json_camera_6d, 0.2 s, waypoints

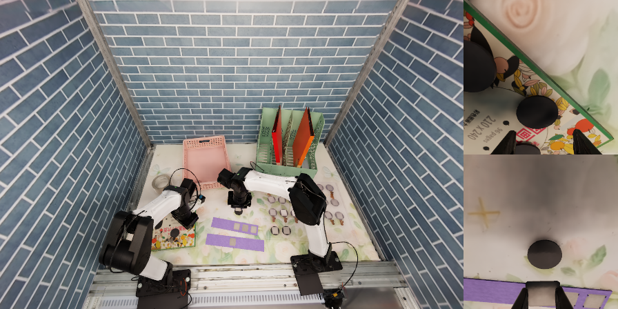R 32 248 889, -2 65 76, 100 6 -3, 24. L -201 310 853, -1 69 73, 79 45 -42, 49. Camera 891, 1 -66 -75
{"right": {"position": [0.032, 0.248, 0.889], "rotation": [0.065, -0.754, 0.653, 0.998, 0.062, -0.028], "gripper": 0.024}, "left": {"position": [-0.201, 0.310, 0.853], "rotation": [0.613, -0.573, 0.544, 0.790, 0.450, -0.417], "gripper": 0.049}}

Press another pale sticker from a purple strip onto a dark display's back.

{"right": {"position": [0.034, 0.252, 0.898], "rotation": [0.057, -0.743, 0.667, 0.998, 0.043, -0.038], "gripper": 0.019}, "left": {"position": [-0.203, 0.304, 0.854], "rotation": [0.623, -0.573, 0.533, 0.782, 0.465, -0.415], "gripper": 0.050}}
